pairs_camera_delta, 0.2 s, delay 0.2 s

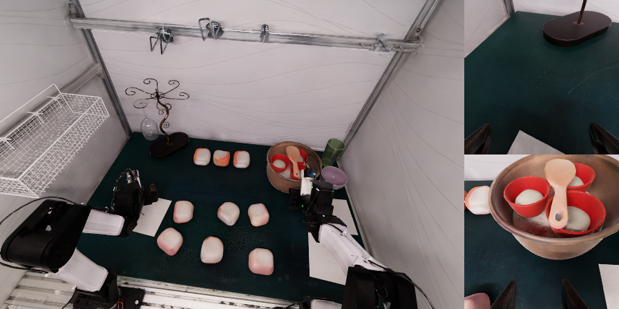R 246 141 806, -9 -24 97, 99 8 11, 42. L -379 140 874, -21 -35 91, 98 -12 18, 94. Camera 804, 4 -69 -72

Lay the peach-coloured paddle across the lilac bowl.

R: position x=+10 y=-45 z=-21 rotation rx=-16.8 ry=+2.7 rz=-1.4 grip=-1
